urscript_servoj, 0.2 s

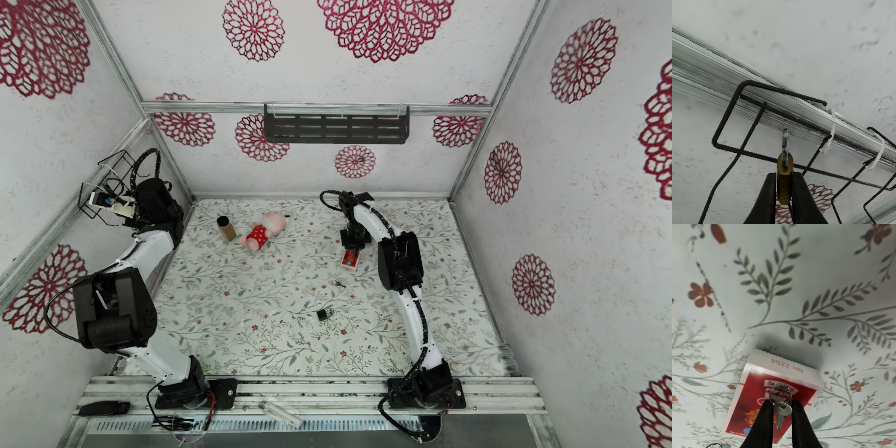R joints 21 144 129 -78 -1 15, 451 -133 37, 0 0 -100, 11 -99 0, 13. L joints 11 97 70 23 -67 -34, 397 543 328, 21 98 -2, 84 -17 52, 11. Camera -135 -57 878, 65 -1 -76, 0 -100 1
servoj([0.3643, 2.5171, 2.2544, -1.3553, -0.0195, 0.2581]) # right
rq_move(220) # right
servoj([0.2000, 1.6931, 1.2244, 0.4097, -1.1618, -0.5863]) # left
rq_move(226) # left

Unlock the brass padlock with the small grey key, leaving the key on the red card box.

servoj([0.3665, 2.5257, 2.2659, -1.3658, -0.0179, 0.2650]) # right
rq_move(255) # right
servoj([0.2041, 1.7272, 1.2320, 0.3927, -1.1667, -0.5855]) # left
rq_move(255) # left
